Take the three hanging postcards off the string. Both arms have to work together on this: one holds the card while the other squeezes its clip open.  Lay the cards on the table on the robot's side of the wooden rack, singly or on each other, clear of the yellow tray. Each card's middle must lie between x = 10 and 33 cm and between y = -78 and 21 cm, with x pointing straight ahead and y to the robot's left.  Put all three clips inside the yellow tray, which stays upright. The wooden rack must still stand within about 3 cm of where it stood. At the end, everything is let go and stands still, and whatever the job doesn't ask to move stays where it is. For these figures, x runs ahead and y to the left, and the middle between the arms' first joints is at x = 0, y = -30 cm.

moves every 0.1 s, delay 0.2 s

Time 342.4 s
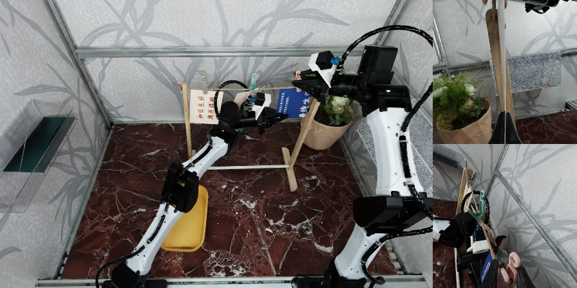C550 R556598394418521553541457580021 L561640399597478492495515401001

R500499502497498502500 L498515503499497502499
R500505504495497503500 L497517503498496503499
R500506504494497503500 L495506501500496501499
R500504504495497503500 L494496500502495499499
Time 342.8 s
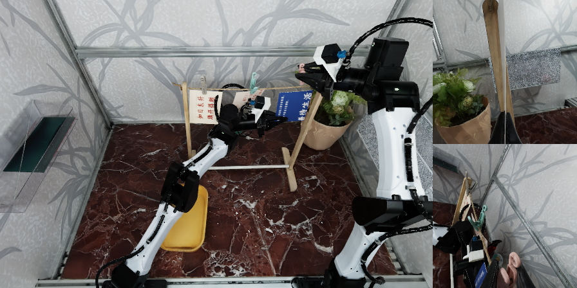C550 R556592392417518553541453578021 L561647399598480492495513401001

R501505505495498502500 L494489500502495498499
R501504503496498502500 L494491502502495499499
R501503503496498502500 L494495504501495499499
R501505504496498502500 L495497504500495500499
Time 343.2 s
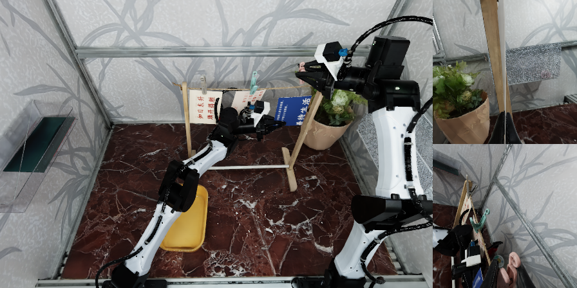C550 R556591392417517553541454579021 L560647398598481493496515401001

R501505504496498501500 L495497505499495500499
R501508505495498501500 L496495505499495499499
R501509505496498501500 L496492505500496499499
R501511505495498501500 L496492505499496499499
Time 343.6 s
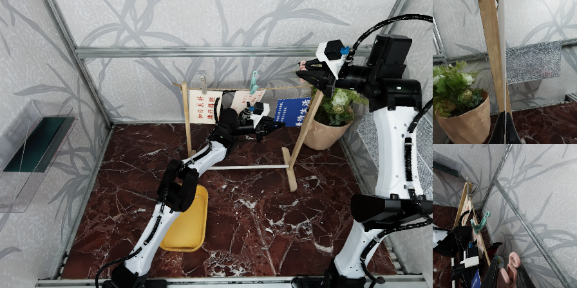C550 R556589392417516553541454579021 L560649397598482494497515401001

R501511505495498501500 L496493505499496499499
R501508504496499501500 L496494504499497499499
R500506503 L498496504
L499500503
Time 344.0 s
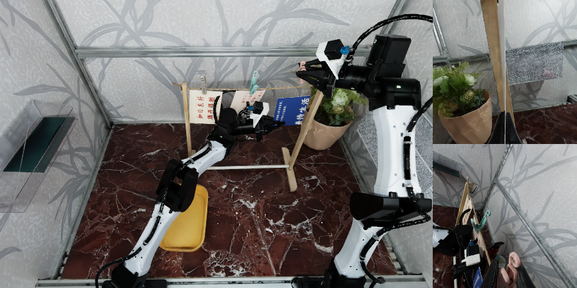C550 R556592393416518551540457581021 L559647398598481496499515401001

L500502502
L500502501
L500502501
L500502501
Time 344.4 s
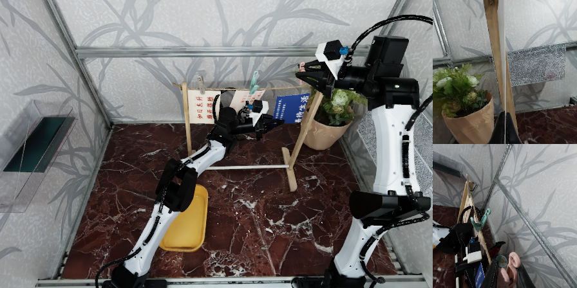C550 R556592393416518551540458581021 L559646398598480497500515401001

L500502501
R500498499 L500502500
R500497499
R500497499 L500502501
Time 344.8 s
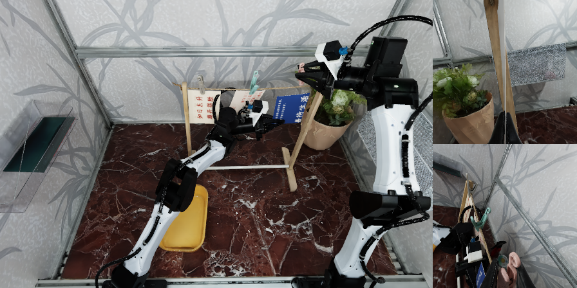C550 R556593393416518551540459582021 L559646398598480497500515401001

R500497499 L500502500
R499488488504500500500 L500506487497496503499
R499478476507500499500 L500510474494491505499
R499470467509500499500 L501510464493488505499
R499467455508500499500 L503496457497486503499
R499473450505500499500 L508494454499486503499
R500483455501500500500 L507498460499487503499
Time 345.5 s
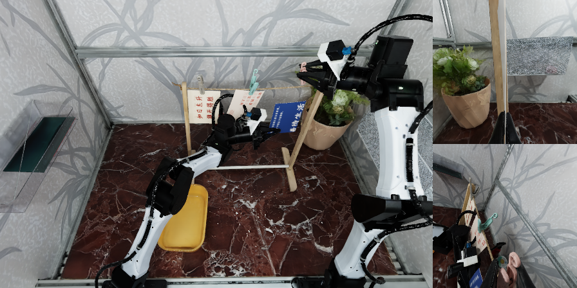C550 R556587387416516552540455580021 L557653391599489510510503401001

R497498460496500499500 L499502465496486502499
R493510464492501498500 L490507467492485502499
R493515471491501498500 L488506471492487501499
R486522479491502496500 L483497475493489498499
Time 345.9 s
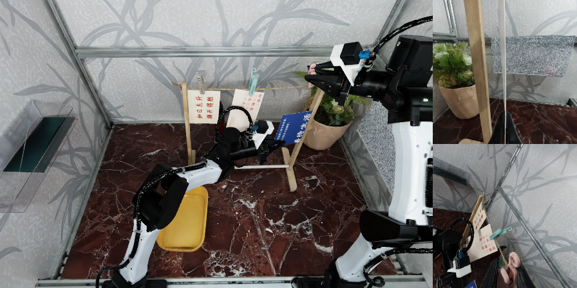C550 R555583373416516551540455580021 L556655378597496523523498403001

R479528485492503494500 L477492478492490495499
R475535490492504493500 L471493479490491493499
R476536495492506492500 L468492478489492492499
R478532498494508492500 L467490477489493490499
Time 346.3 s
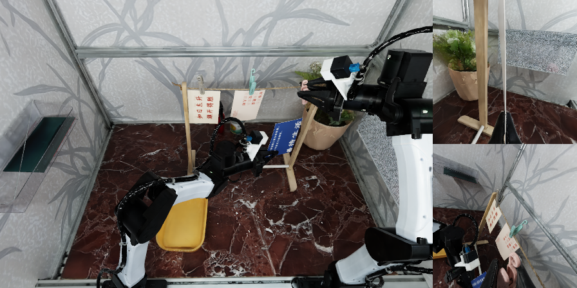C550 R548592366416525548537463585021 L548656371594499535535488407001

R478530500495508492500 L465490477489493490499
R486521502498508493500 L475490483492494491499
R487520503498508494500 L474492484491494492499
R484521503498508494500 L472495484490494492499
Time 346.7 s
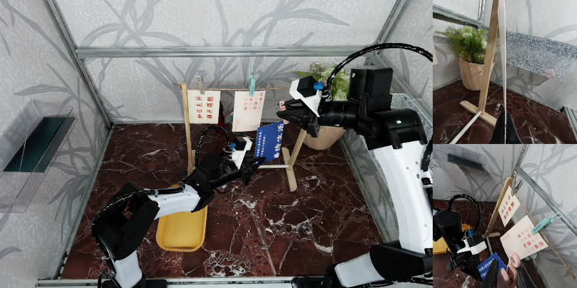C550 R539604364419536546536469588021 L537655364590498543541475412001

R479525499497507493500 L467499481488494492499
R478526500496507493500 L463501483488493491499
R479526501496508493500 L460506487487492491499
R480526502496508494500 L460511489486492491499
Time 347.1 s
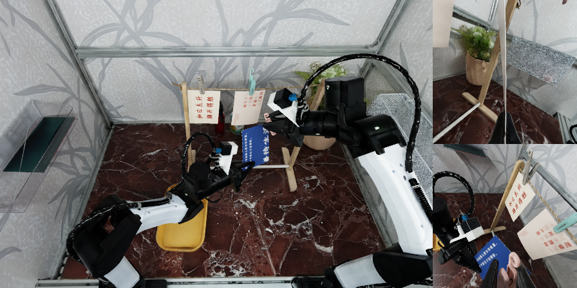C550 R531614363423546545537473589021 L528654359587497550545463419001

R479528502496508494500 L462513491486492491499
R478529504496508494500 L463514492487493491499
R476530504496508493500 L463515493487493491499
R483522507497507495500 L473511494490495493499
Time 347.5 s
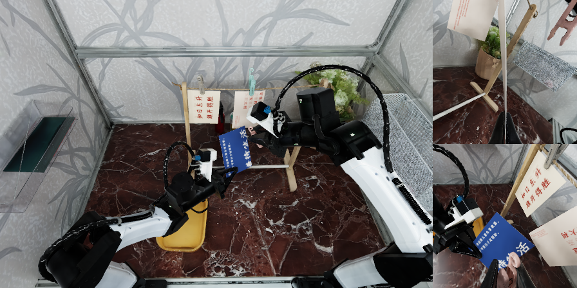C550 R523624361429554544538477590021 L514658357581499559550449430001

R482526508496507494500 L476510494491496493499
R480529507495507494500 L475511493490496493499
R474534505494506493500 L469517492489495493499
R479528504495505495500 L477514492491497494499
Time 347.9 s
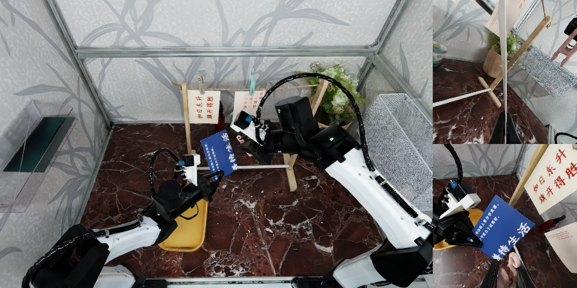C550 R516632360434561544540479589021 L504662356576500565552439440001

R480528505496506495500 L476517492489497494499
R479528505496506495500 L472519491487497494499
R474531503495505494500 L465523490485496493499
R471536503494506493500 L466525488485496493499
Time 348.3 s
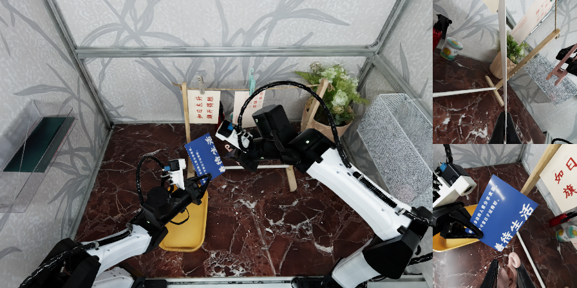C550 R508641359439568541541483590021 L493665355570502572552430451001

R472535503494506493500 L469529487484498493499
R473529503495506494500 L472530487483499494499
R473525503496506495500 L472529488483499494499
R472525503496506495500 L473529487483500493499
